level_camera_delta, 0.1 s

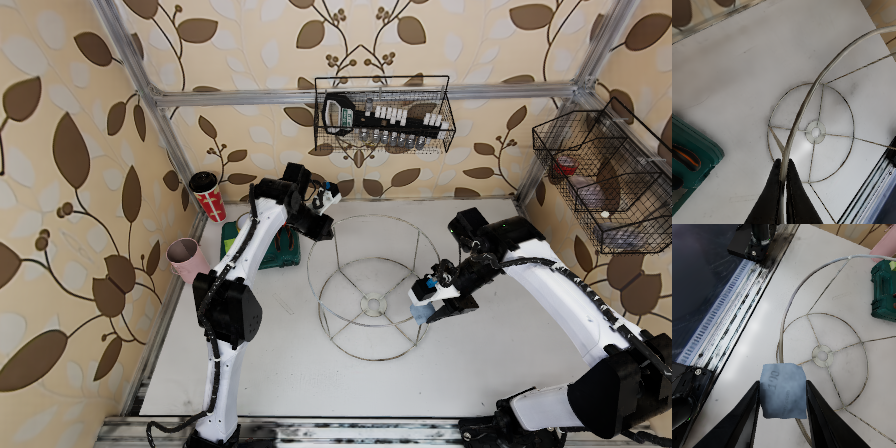R 160 654 329, -60 78 -16, -36 -9 93, 44. L -49 683 560, 49 85 21, 72 -26 -64, 4. Camera 879, -3 75 66, 100 4 0

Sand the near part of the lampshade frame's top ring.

R483500495494515499456 L502501500500501500496
